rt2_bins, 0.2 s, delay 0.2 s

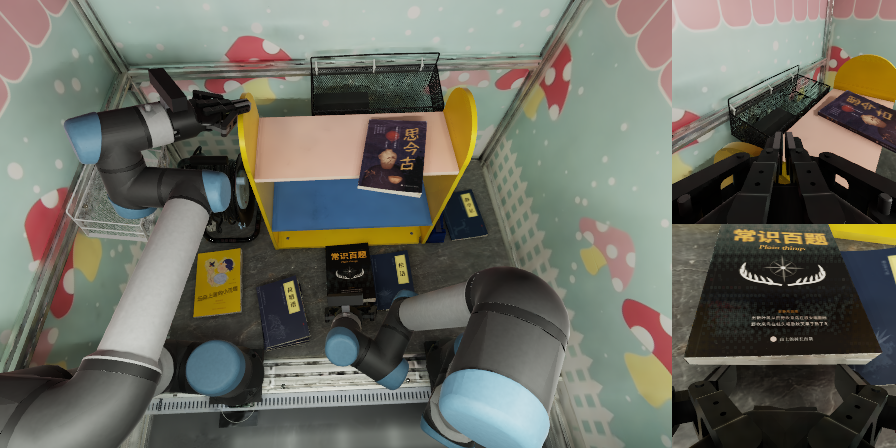R 176 -27 40, 54 -16 -82, -5 -99 16, 85. L 465 212 555, 56 -77 -29, -81 -59 -1, 4. Camera -103 46 1075, 48 -3 -88, -4 -100 1

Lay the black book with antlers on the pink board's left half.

0 129 128 128 124 103 126 0 128 128 128 128 128 128 244
